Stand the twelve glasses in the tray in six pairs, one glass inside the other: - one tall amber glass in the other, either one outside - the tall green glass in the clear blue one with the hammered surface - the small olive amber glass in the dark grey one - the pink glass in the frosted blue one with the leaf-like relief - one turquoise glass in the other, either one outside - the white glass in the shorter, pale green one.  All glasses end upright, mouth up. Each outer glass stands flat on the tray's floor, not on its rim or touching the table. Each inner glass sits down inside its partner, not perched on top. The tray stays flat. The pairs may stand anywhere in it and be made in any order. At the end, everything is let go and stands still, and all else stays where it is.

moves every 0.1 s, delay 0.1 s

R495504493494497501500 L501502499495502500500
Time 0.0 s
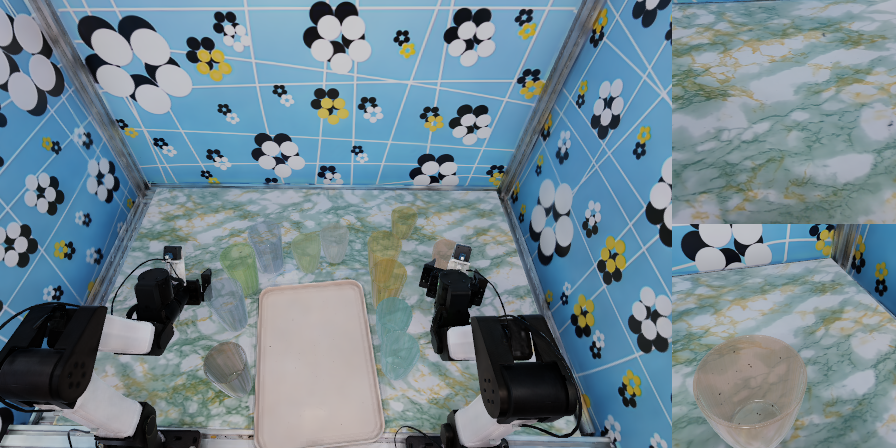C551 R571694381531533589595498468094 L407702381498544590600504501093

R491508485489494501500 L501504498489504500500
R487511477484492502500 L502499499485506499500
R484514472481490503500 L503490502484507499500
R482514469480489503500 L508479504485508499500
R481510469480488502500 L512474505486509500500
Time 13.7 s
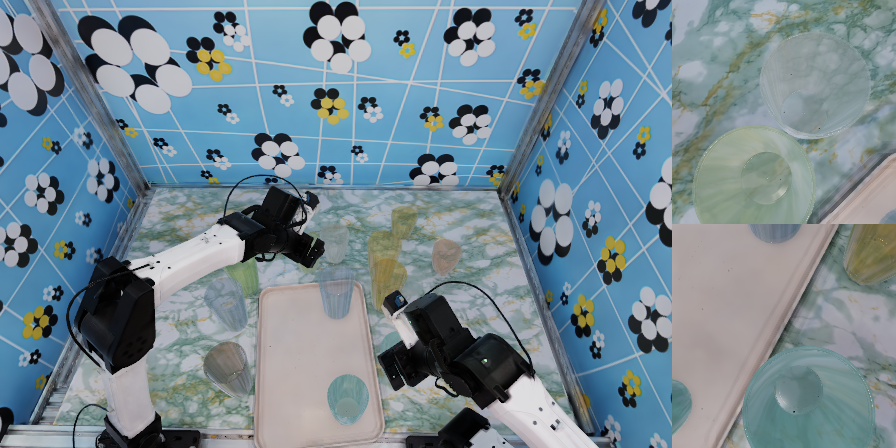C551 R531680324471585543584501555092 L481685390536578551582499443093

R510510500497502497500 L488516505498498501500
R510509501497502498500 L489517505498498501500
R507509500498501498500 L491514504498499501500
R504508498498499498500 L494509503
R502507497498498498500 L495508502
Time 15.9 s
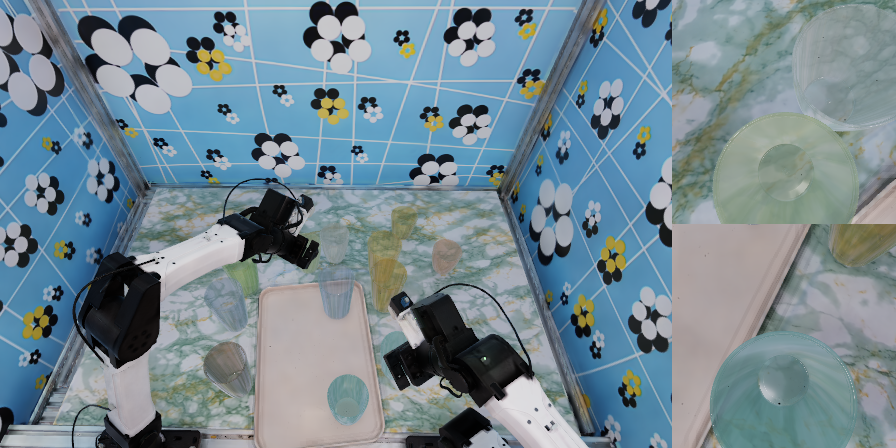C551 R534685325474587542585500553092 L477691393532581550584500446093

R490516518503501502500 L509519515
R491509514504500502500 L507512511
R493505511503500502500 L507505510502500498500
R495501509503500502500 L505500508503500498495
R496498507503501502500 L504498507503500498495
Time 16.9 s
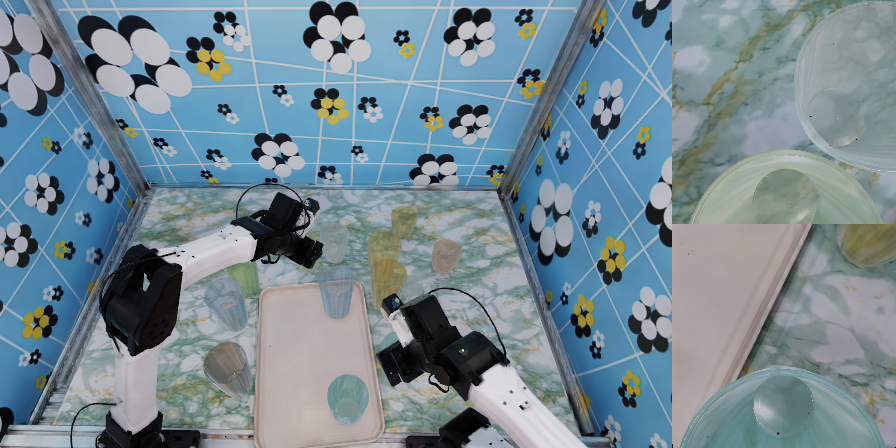C551 R532693329475588541585500552089 L480698397532581550584500446081

R498497502502500501492 L501500502501500499492
R500500499500500500492 L500501499499500500492
R502502496498500499492 L498503497498500501492
R503494492496498498492 L496494497498498501495
R503485487495496497495 L495485498498496501506
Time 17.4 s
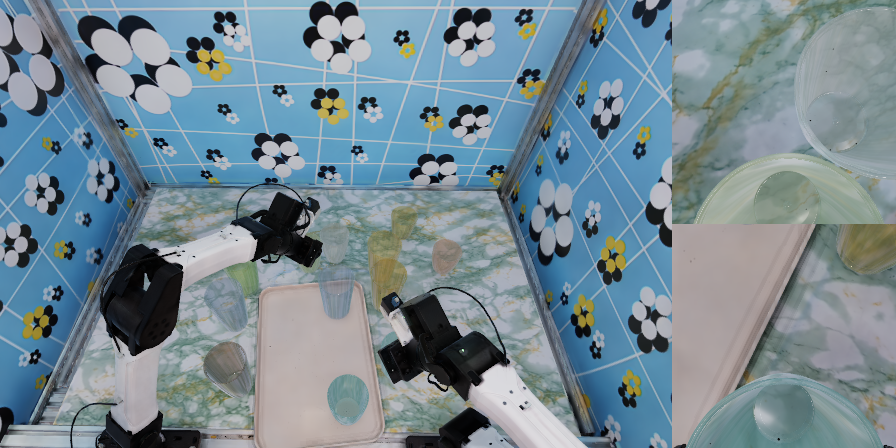C551 R532693329474587541585500553080 L480698397533580550584500446077

R498465484495490497495 L492474490499492501500
R491446485498485499506 L489465482500488500500
R486442486500482501500 L486466472501486500500
R485450484500480500500 L486465467502485499500
R488464482498481499500 L488474467502486500500
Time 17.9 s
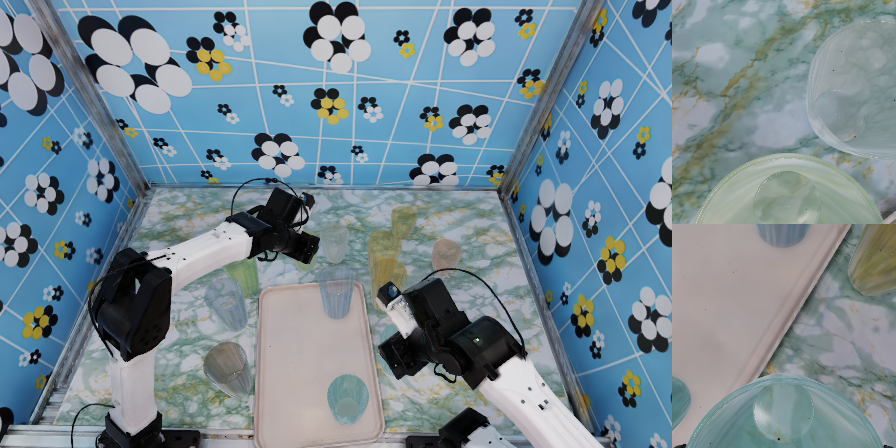C551 R529676327469587538578501562080 L478691394529580552588499453077

R487467483498482499500 L487485466500486500500
R487468485499484499500 L485493467500486501500
R487469487500485500500 L484495468499486502500
R490476490500489500500 L487492476501489501500
R491483490500490500500 L488491480501490501500
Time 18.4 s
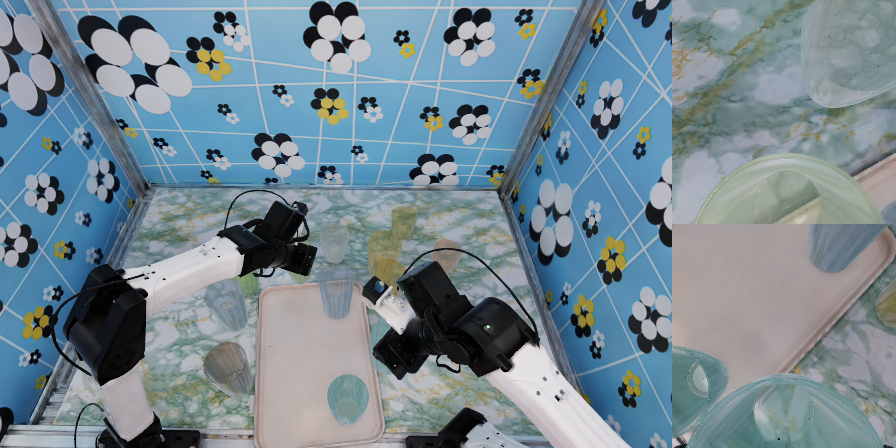C551 R523664323462587532564500576080 L476687383522581555593499464077

R491486489500491500500 L488493480501491501500
R490487489500492501500 L489493480501492501500
R491486491500493501500 L490493481501493501500
R492487492500494501500 L490493483502493501500
R493487493500495501500 L489493485502493502500
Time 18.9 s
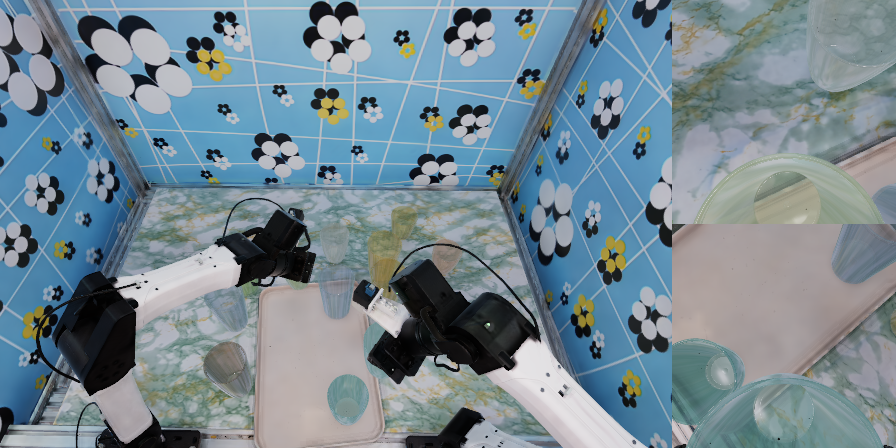C551 R520661320460587528557500582080 L475687378519581556595498470077

R493488493501495501500 L489494485501494502500
R493487494501495501500 L490493485501494502500
R495489495501496501500 L490494486501495502500
R497491498 L490494488501496502500
R499493498 L490494491501496502500
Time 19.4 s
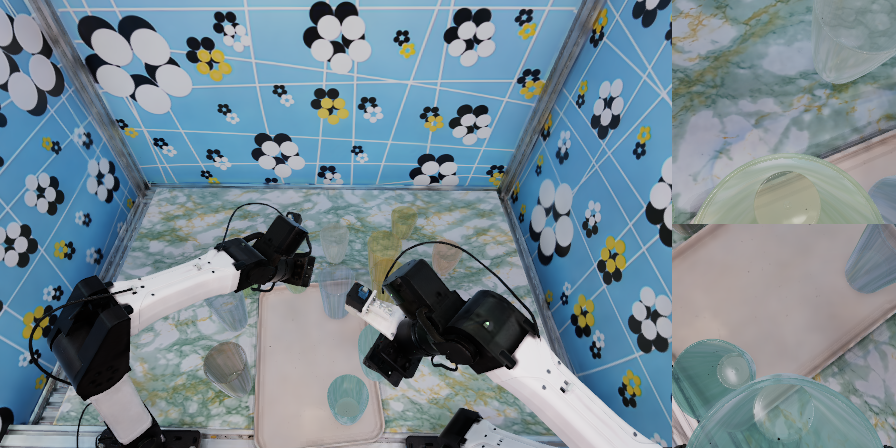C551 R518659318458587525552500585080 L474687376517581557596499473077

R499493498 L490494492502497502500
R499493498 L491494492502497502500
R499492499 L491494492502497501500
R499493499 L494493494
R499496500 L496496497
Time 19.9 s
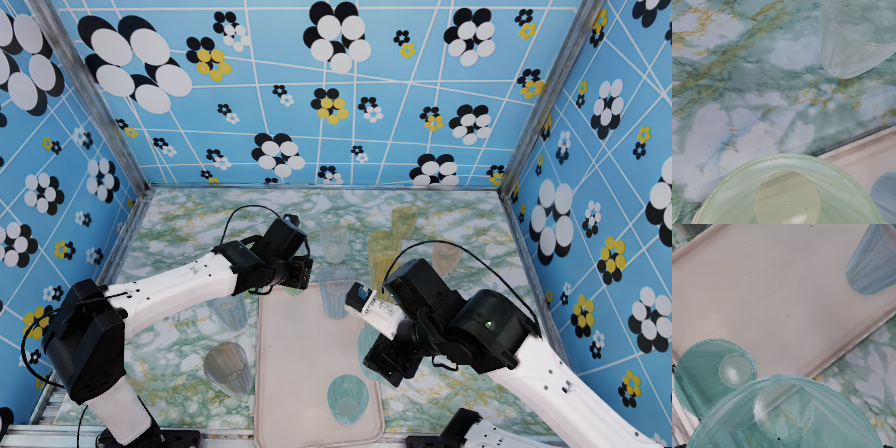C551 R518658318458587525552500586080 L473686374515580558597499475077

L497500498
L499503499
L499503499
hold
hold
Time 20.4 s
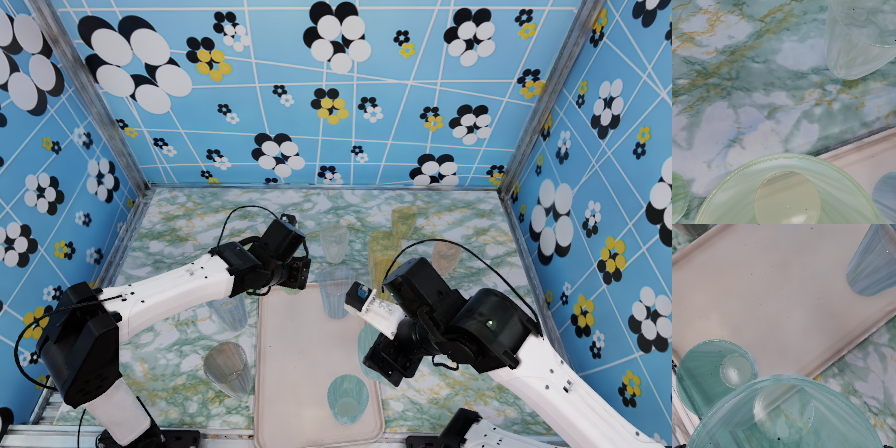C551 R518657317458587525551500586080 L472685373514580559597500477077

hold
R491496493500498501500 L497503490500495500500
R482493486500497501500 L492506480501490499500
R473492481501495502500 L492511473501491498500
R471494483501496502500 L494511474502493497500
R472503486502498502500 L496514485502495497500
R472509488502498503500 L498516493503496498500
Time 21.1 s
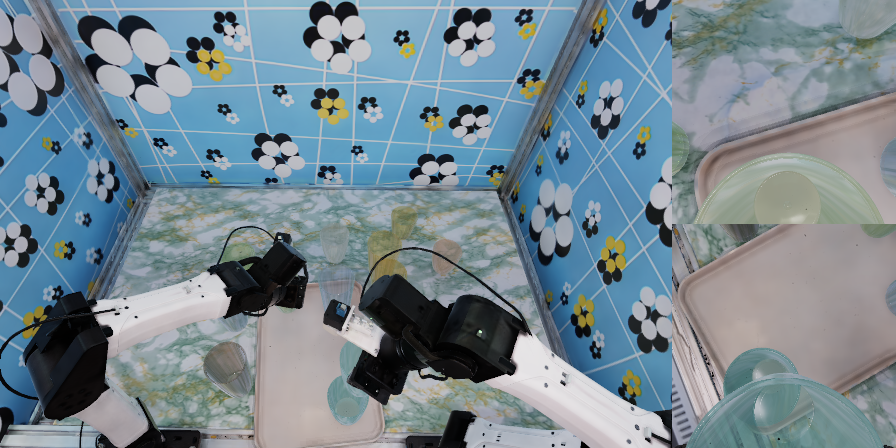C551 R509655309454587518539502592080 L469691363510581558598501482077

R479520495502501503500 L499515499502497498500
R488530501502503502500 L499512502502498499500
R495537506502504501500 L502505504
R497536506503504502500 L503502505
R498533506503503503500 L503500505
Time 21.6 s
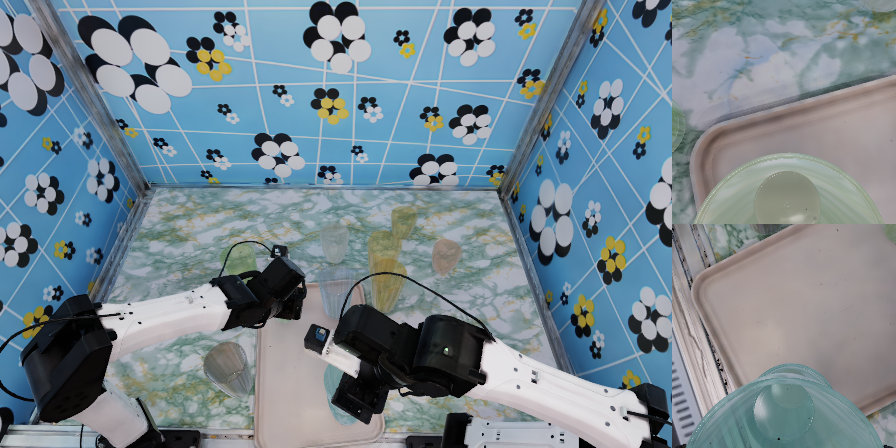C551 R503666305455588515536502593080 L468696361508581558599501484077

R498530505503503503500 L502501504
R499524505502503502500 L499503501500499501514
R500519504502502501500 L496506498498499503514
R499512504 L497494497498501503509
R500507504502502501500 L498483496497502503500
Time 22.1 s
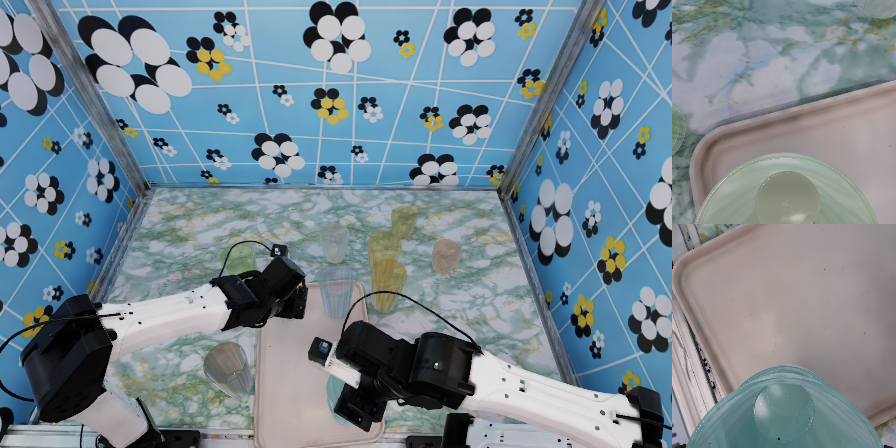C551 R504677305455588516537502593080 L468696361508580559599501485090

R500504504502502501500 L498472489498505502500
R501504504 L498462484499509500500
R504506502501502499514 L495465475498512500500
R506508501500502498513 L493473471496514501500
R505497500500500498508 L492483468495516502500
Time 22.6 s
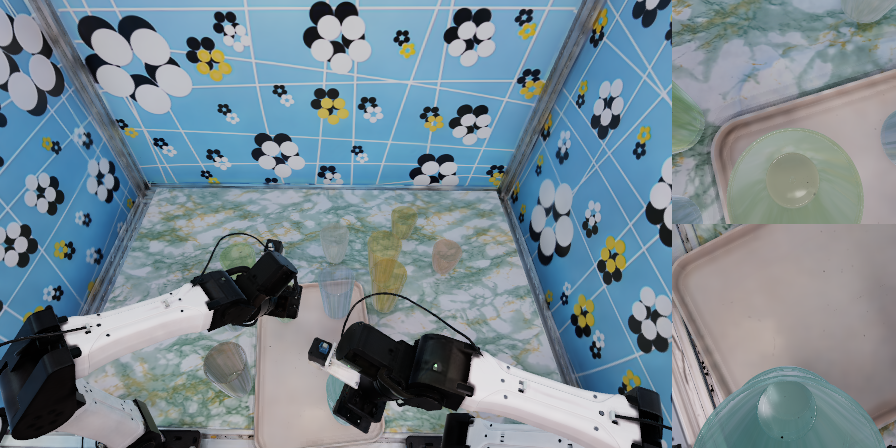C551 R504677305454587517537502593088 L466685357511580559598501480090

R503487499500498498500 L491490466494518503500
R507481511501501499500 L487497463493519504500
R510479522501505499500 L486501462492520504500
R517486532500510498500 L484504461492521505500
R519492533499511497500 L484505461492522505500
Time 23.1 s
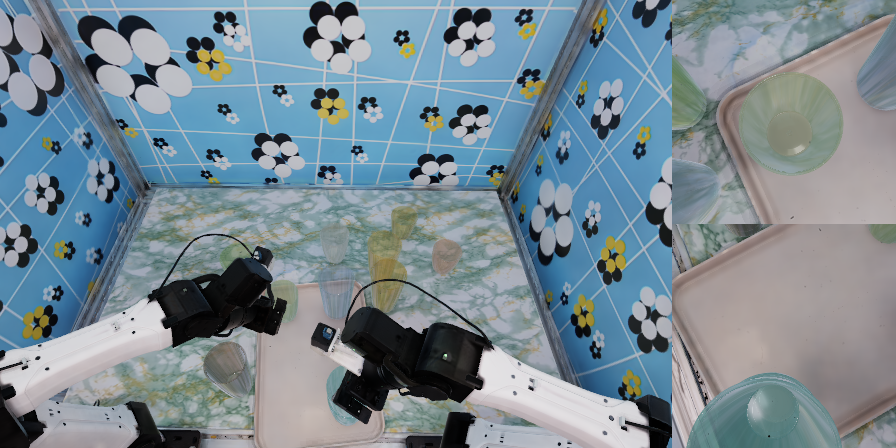C551 R505670310453586521542501591092 L461679346521581554593500463090

R520494533499511497500 L483506462492522505500
R519495533498512497500 L482507462492521505500
R518495535498513498500 L481506462493521504500
R517496535499515499500 L481506462493520504500
R518499536499516500500 L480506463493518504500
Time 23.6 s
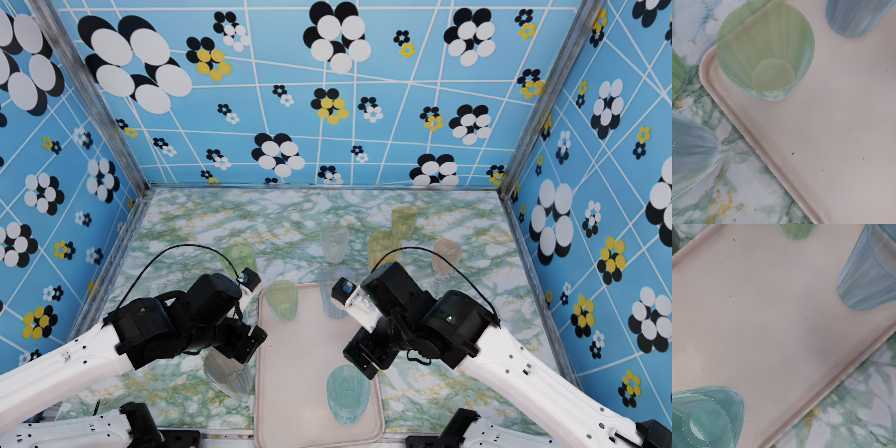C551 R512667326460586530560500580092 L454678333530584545582501443090

R517500537500517500500 L480506464493517505500
R515503539501518501500 L480508464493516505500
R514505540501518501500 L479508464493515505500
R515508540502518501500 L481507466494514503500
R516511540501519501500 L484505468495513502500
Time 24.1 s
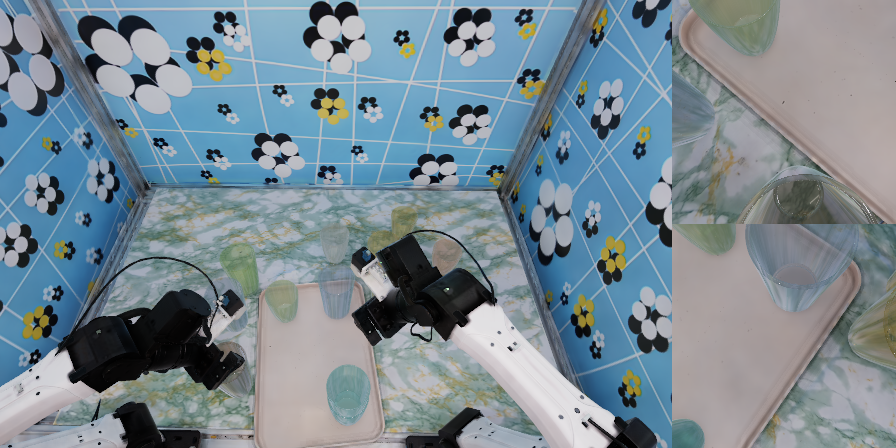C551 R519668340468587538577501564092 L446677321535586538572502431090

R516513539501518500500 L490505476496510502500
R517516538500517500500 L495506484496507502500
R513513526500512499500 L499507490495505502500
R512511524500510499500 L501507492495504502500
R512509522500509499500 L501505493496504501500
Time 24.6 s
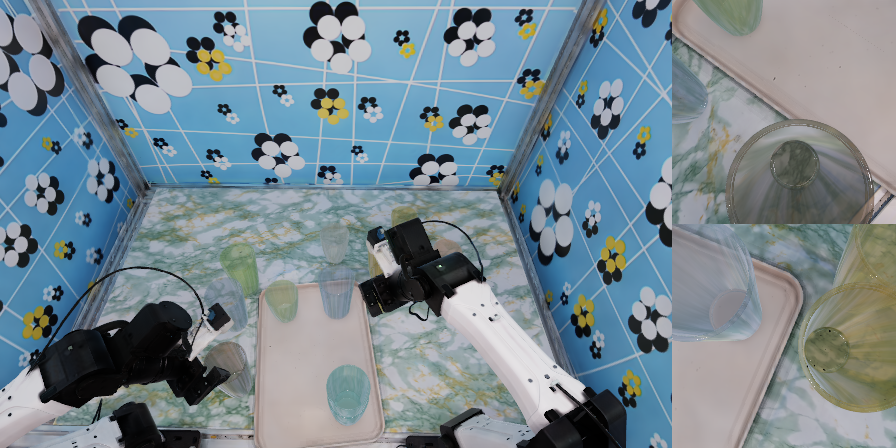C551 R524672353475586544588501548092 L442677316537585536568502426090

R513510524499510499500 L501504494496504501500
R510507518499508499500 L501504495497503501500
R507503516500506500500 L501503496498502501500
R507500516501506500500 L501501498
R508501516501506500500
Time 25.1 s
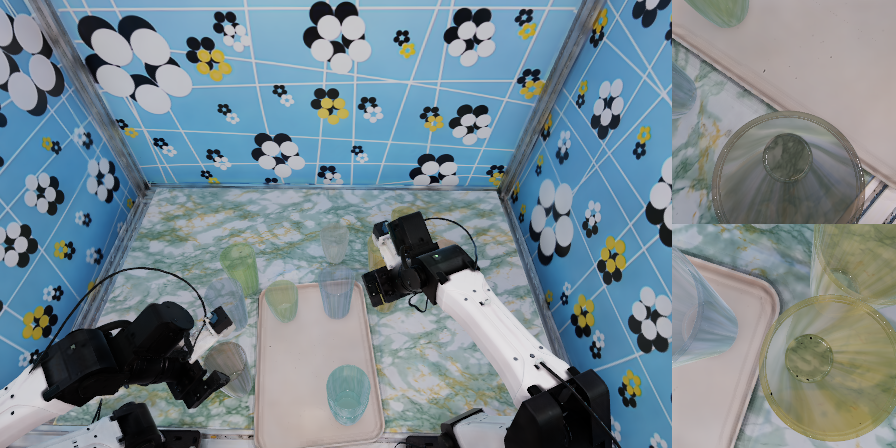C551 R527675359479587544591502541092 L443678315537587533565500424090

R507502514501505499500
R507502513500505499500
R507502513500505499500
R508502514500505499500
R507502511500505499500
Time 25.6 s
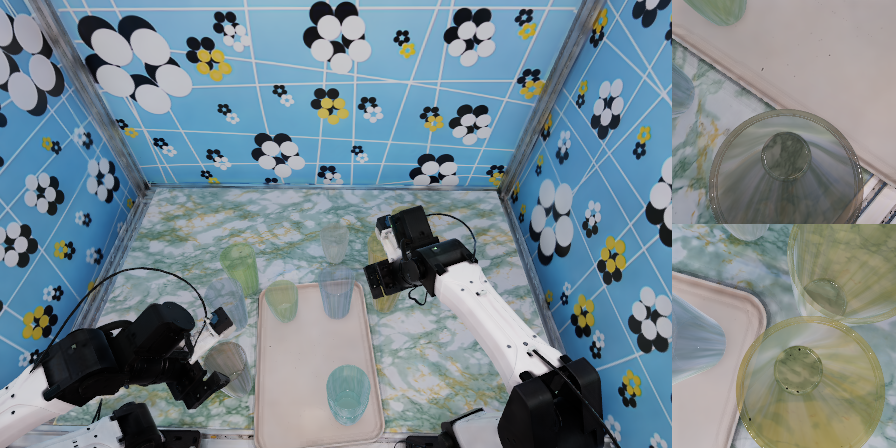C551 R528676363480587545593502538092 L443678314537587532565500424090

R506501508500504499500
R505500506501503499500
R505500505501503499500
R505501504500503499500
R505501504500503499500
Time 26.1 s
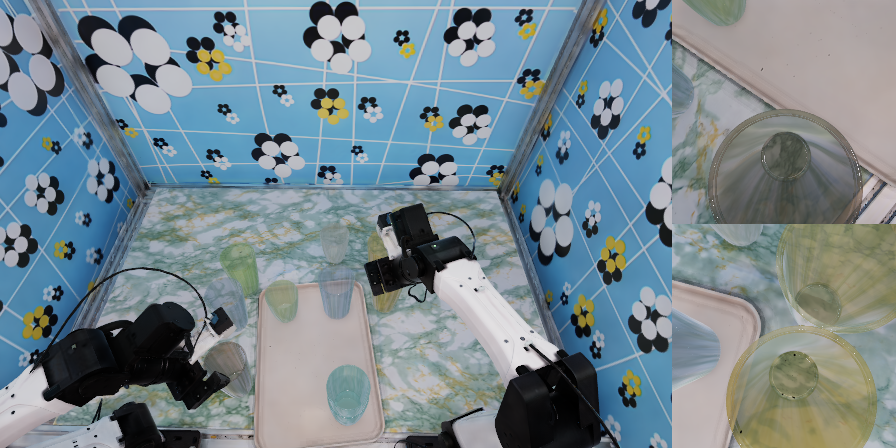C551 R529676365481587545593502536092 L443678314537587532565500424090

R504501503
R503501502
R502500501
hold
hold
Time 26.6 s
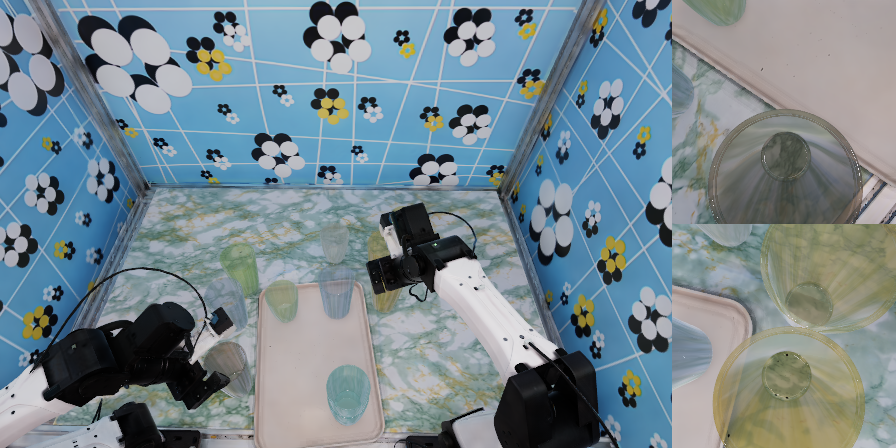C551 R530677366483587546594501534092 L443678314537587532565500424090

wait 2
R497508509501500501500 L506507506501500498500
R495515517503500501500 L511515511502500496500
R495522518502500501500 L512522512501500498500
R496526512500499500500 L511524511
R498524505 L509517508501501499500
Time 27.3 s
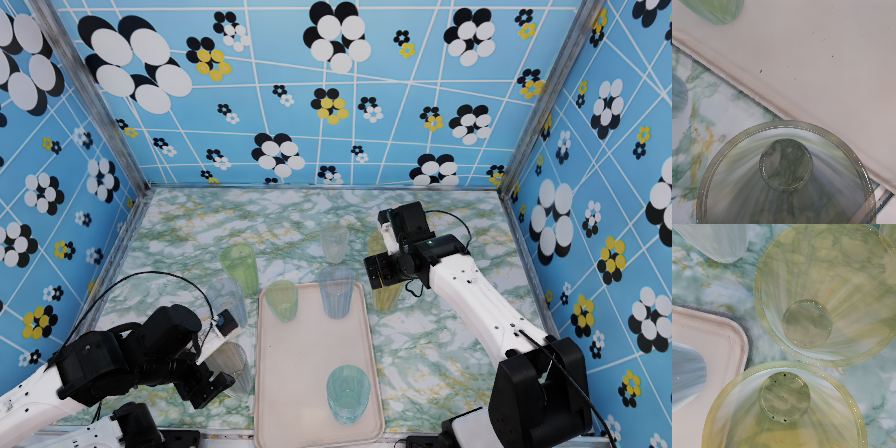C551 R529680371483586548594501533092 L444683316537587532565500424090

R499521501498499499500 L507513506501501499500
R500515498 L505506505
R500511497 L504503504
R501510495 L502502503
R501509495 L501503502
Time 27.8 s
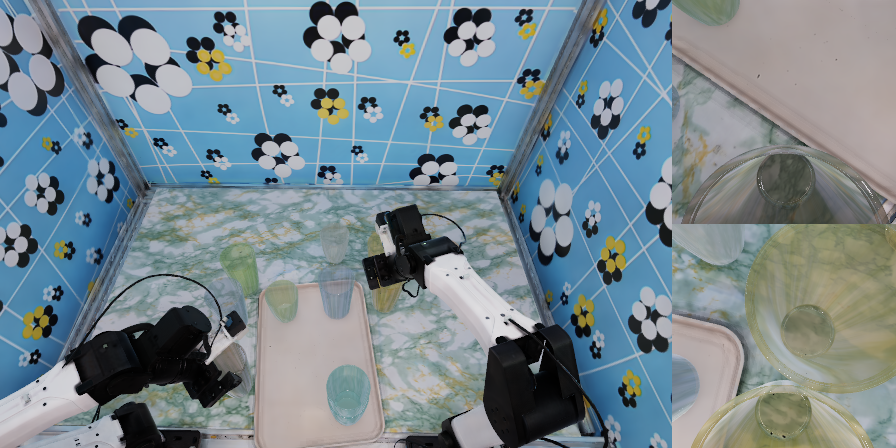C551 R528684373483586548594501533092 L446687317537587532565500424090

R501510494497499499495 L501503501500500499495
R501510494497499499495 L501503501500500499495
R501509494497499499492 L501502501500500499492
R501506496498499500492 L500501501500500499492
R501504495498499499492 L499501499499500500492
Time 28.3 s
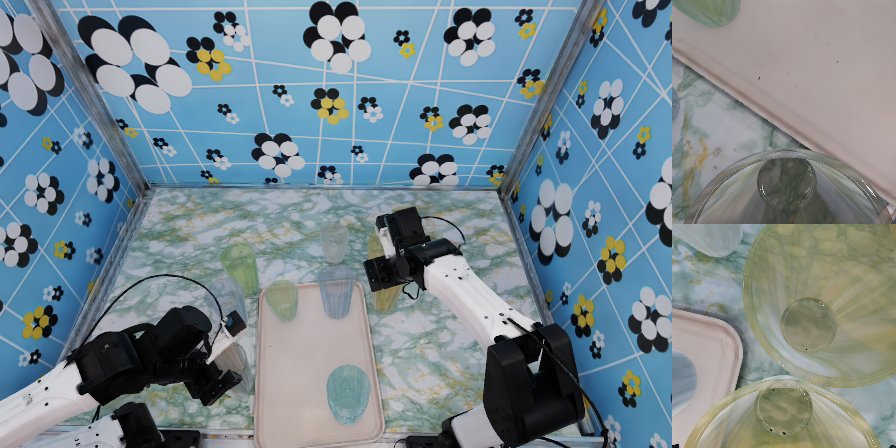C551 R529685372483587547594501533085 L446688318537587532565500424084

R502505493497499499492 L497502497499501501495
R503496493497500499495 L497495495498501502495
R504488492496501499495 L496486494498502503506
R499480484497501498506 L502474494498503502500
R494472477498500499500 L510462496500505499500
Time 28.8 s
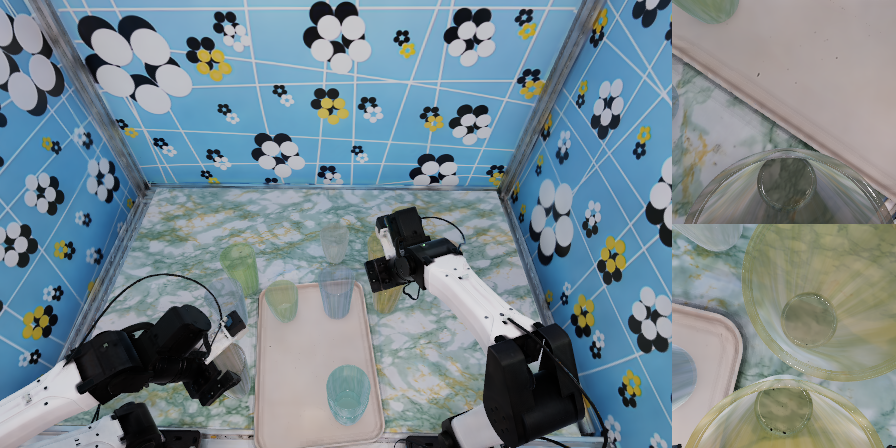C551 R529685371484588544594501533084 L446687317536588531565500424084

R488466472501499500500 L519463494502508497500
R483461469503498502500 L524471489502511498500
R481462469505498502500 L525482484501512499500
R480466470505498502500 L525486485500512500500
R479474471504498502500 L523487488501510499500
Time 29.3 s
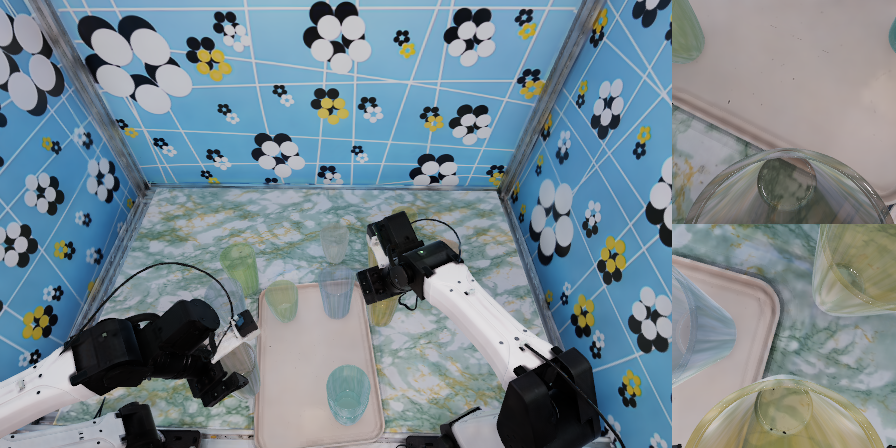C551 R523678359483589542593500538084 L454678313541588525553499415084

R480480475504498502500 L522487491501509498500
R483484480504499502500 L520486493502507497500
R491487488503501502500 L515486497502504496500
R494490490503502502500 L515487498502504496500
R495493491502501501500 L514487498502504496500
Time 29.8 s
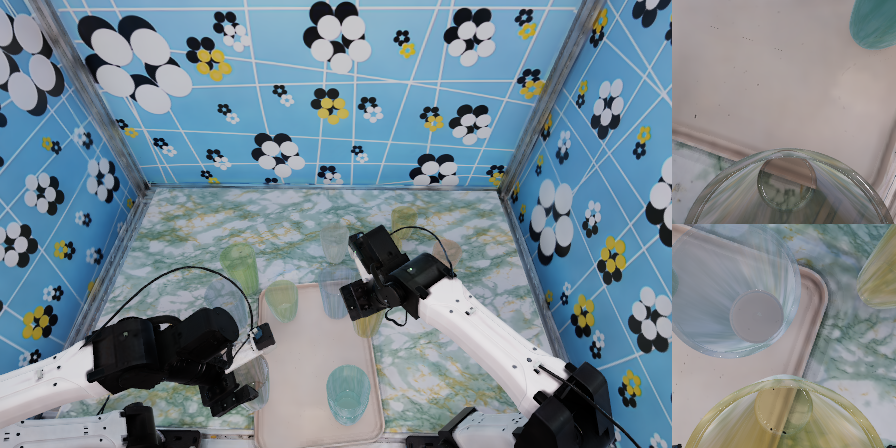C551 R515675351480588542590500543084 L459678310541589519543499410084

R493494490 L515488497502504496500
R493494490 L514488497502504496500
R495494491503500501500 L513487498502504496500
R495493492503500502500 L513487499502503496500
R495492493503500502500 L514487498502503496500
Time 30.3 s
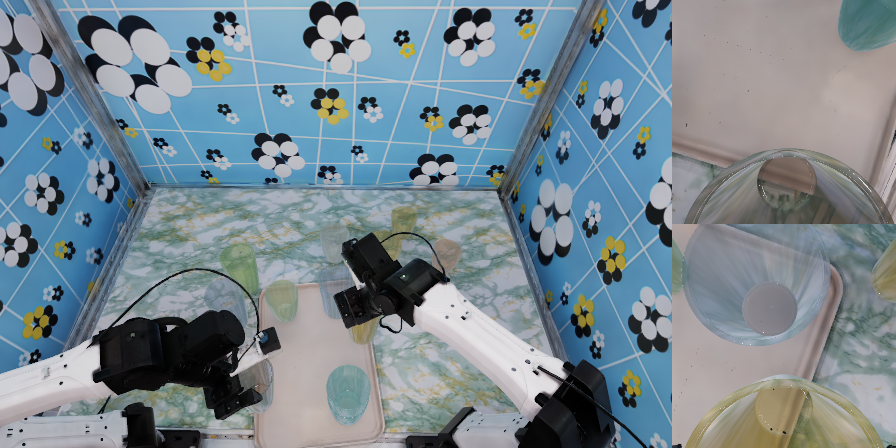C551 R512676347480589541590500545084 L462678308542589517540499408084

R494492494503500502500 L514487498502504496500
R496492496503501502500 L512487499502503496500
R498491498503501502500 L509487500502502496500
R500491500503501502500 L508487500502501496500
R500490500503501502500 L508487500502501496500
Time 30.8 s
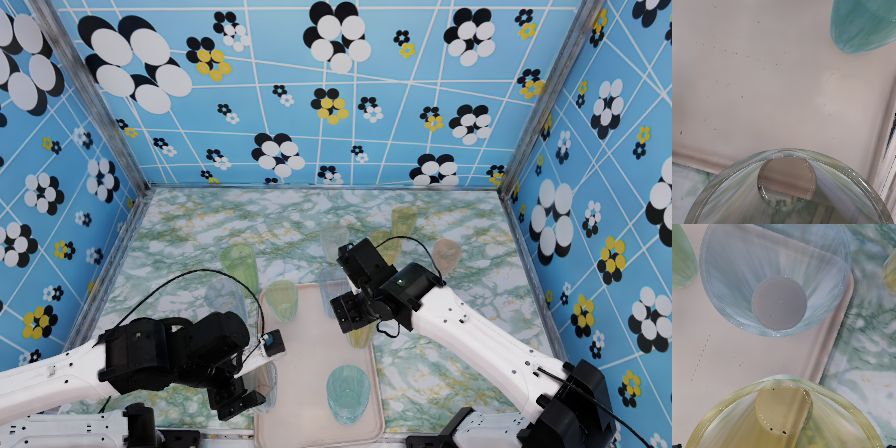C551 R511677346479589541589500545084 L463678308542589517537500407084

R500490500503501502500 L508487500502501496500
R500490500503501502500 L506489501501500496500
R500491500503501502500 L503494501
R499493500 L501498501
R499496500
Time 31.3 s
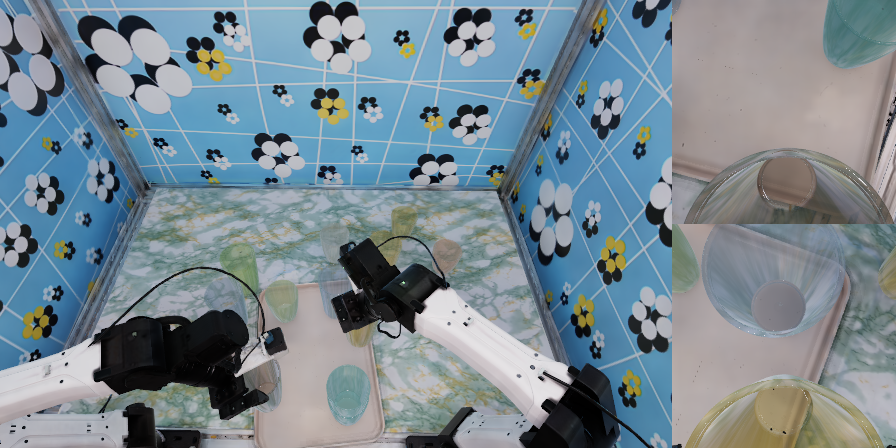C551 R511675345478588543589500545084 L465676308545588517536500407084

R499498501
hold
hold
hold
hold
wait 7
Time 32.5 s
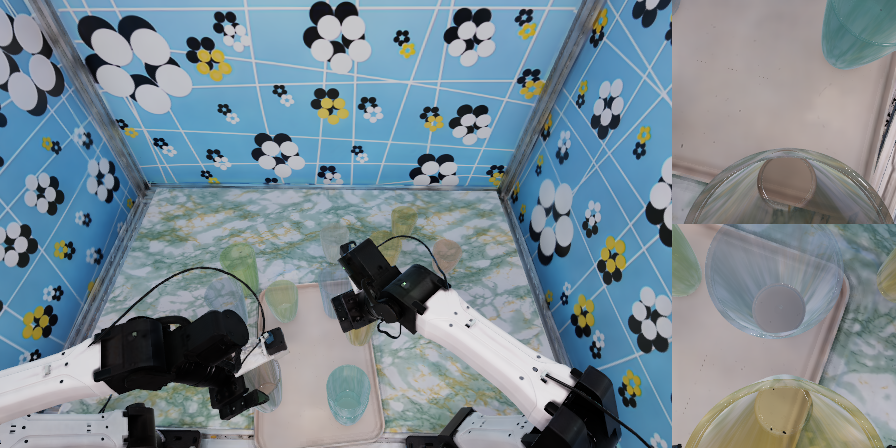C551 R511674345478587543590500544084 L465675308545587517536499407084

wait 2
R491502494501501501500 L513502495501504499500
R481503488 L527504491502508497500
R473509483501500502500 L533511489501509498500
R472515483501500502500 L533517491501507499500
R481524488500501500500 L522523494501504500500
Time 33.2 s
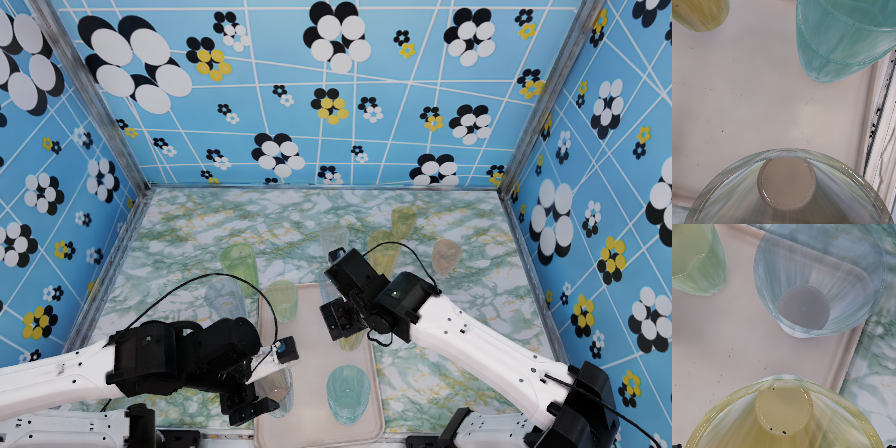C551 R504674341475586544588501547084 L472677305548586514529499404084

R491532492499501498500 L512528495500502501500
R500532495498502497500 L502530497500500503500
R504527497498502497500 L497528498500500505500
R503518498 L497521499500500504500
R502513499 L497516500500500504500
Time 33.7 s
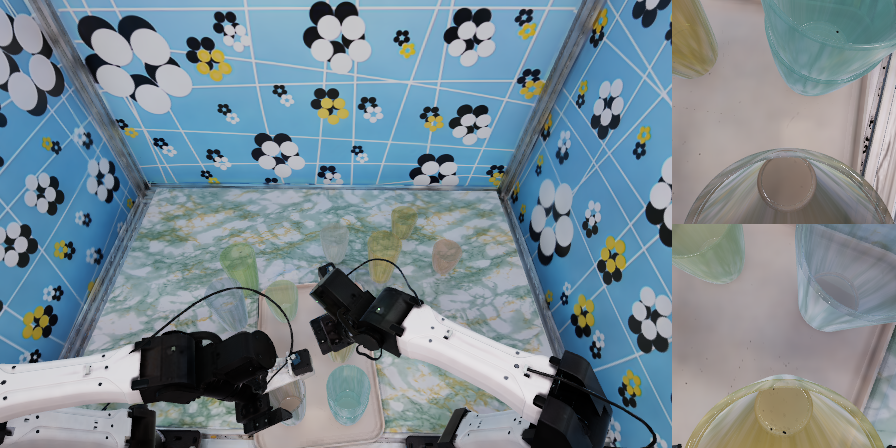C551 R501681338475587543588501547084 L476683303550586512526499403084

R502511499 L496514500500499504500
R503511498 L496514500500499504500
R507514496498500496514 L492515499500499506514
R510516494497500494510 L488518498499500508509
R506502494498498495507 L489505497499501507507
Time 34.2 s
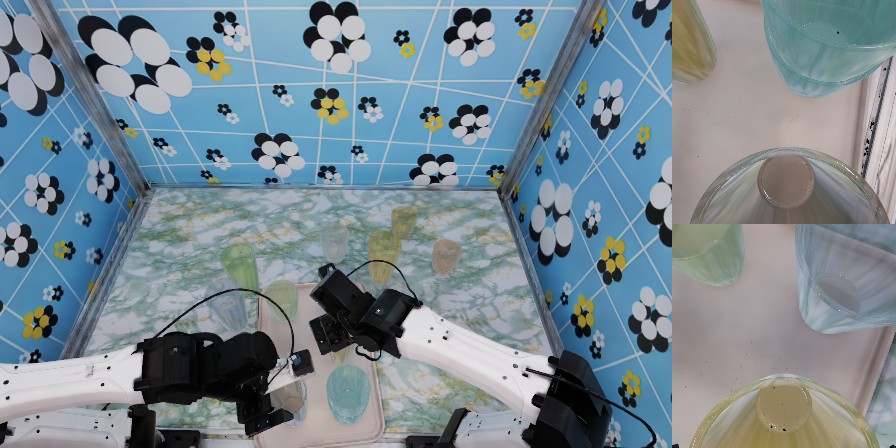C551 R501682338475586544588502547089 L477683303550586512526499403089

R502489496498496497500 L491493496499502506500
R506484506499497497500 L484488507499498506500
R511483517499498498500 L479485518500494504500
R519491524498500497500 L469492526499489505500
R522498526496501496500 L464496528499487505500
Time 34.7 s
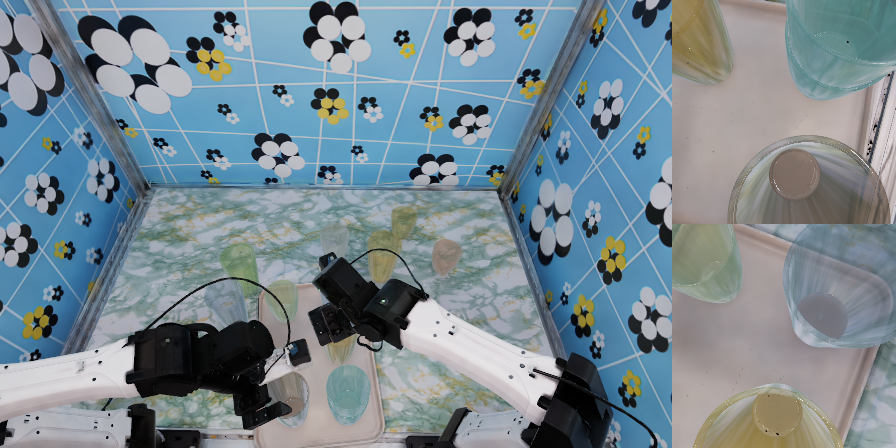C551 R502675343475585546589501546093 L475678307549586515531499405093

R521500526495500497500 L464496528499486505500
R519499526496499498500 L465496528499485504500
R519499526496499498500 L465497528498483504500
R517499526496500499500 L465497528498481504500
R516501527496500499500 L466498528498480503500
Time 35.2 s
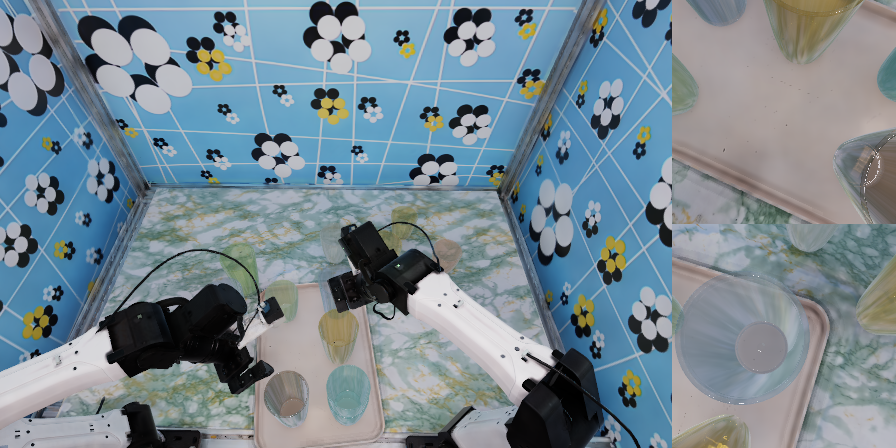C551 R511673357480585548592499539093 L463675321544586527553499415093

R517502527497500499500 L467499529498479503500
R517505528497500499500 L467501530499478502500
R516506529497501500500 L468503531499478502500
R515508530497501501500 L468507530499479502500
R515509530498501501500 L468510531499480502500
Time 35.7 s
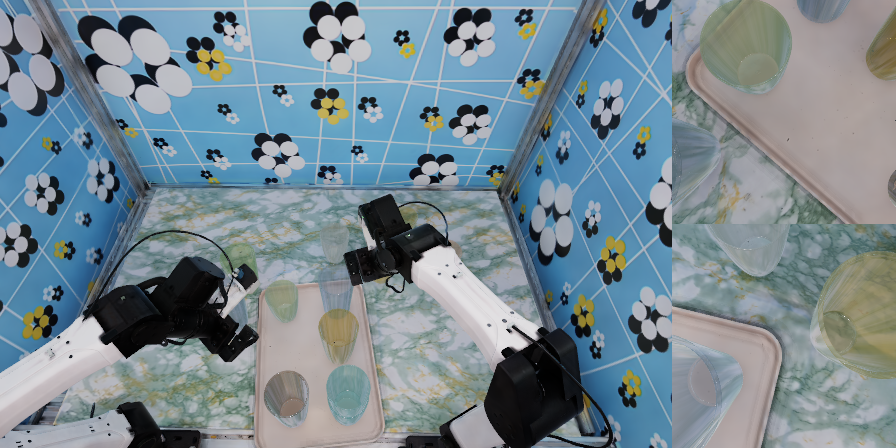C551 R520673370485586548594499533093 L452674334535586538575498434093

R514508528 L470512529498482503500
R511507525498499501500 L473513525497485503500
R507505521498499501500 L478513520497488503500
R502504513 L485510512498492503500
R502504509 L488509509498494503500
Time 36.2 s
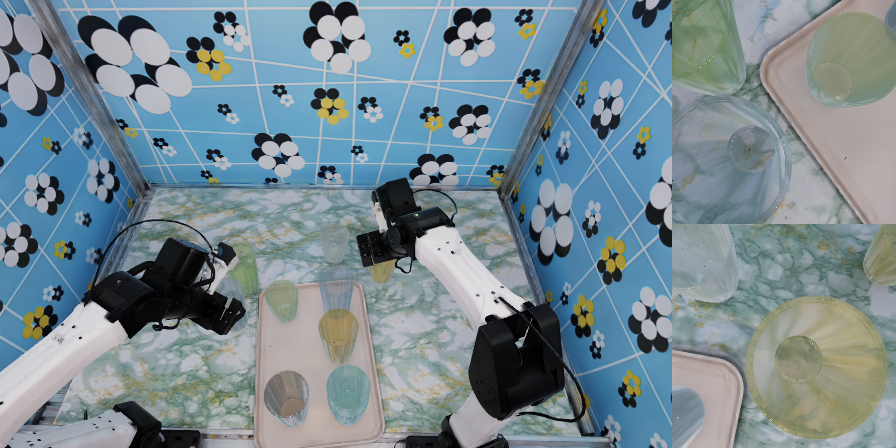C551 R526675381487587548596498528093 L442676345526586544587498451093

R503504508498498502500 L488509508498495503500
R504505509 L485509509498494503500
R503506509 L486508508498495502500
R501505507498499501500 L488508507498496502500
R501505507 L490509506497496503500
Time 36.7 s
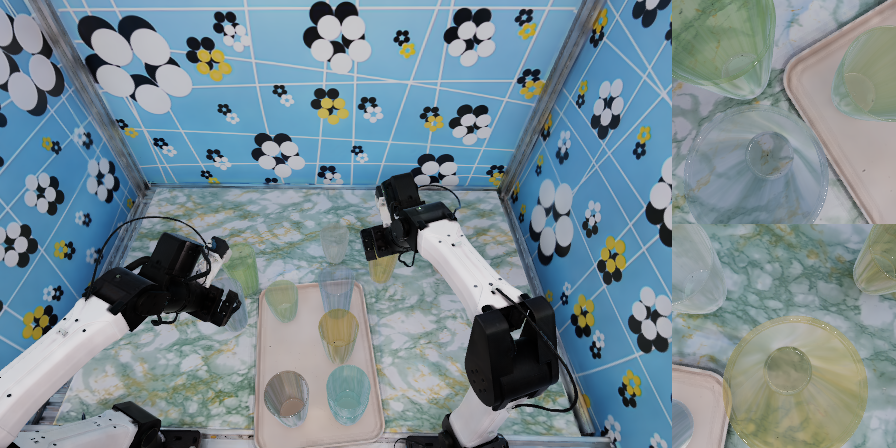C551 R528675385487587548596499528093 L438676349523586546591498458093

R501504507 L490509505497497503500
R503505507 L490508505497497503500
R502505505 L492506503498498502500
R500505502498498501500 L495505501498499502500
R498504501498498502500 L496504500
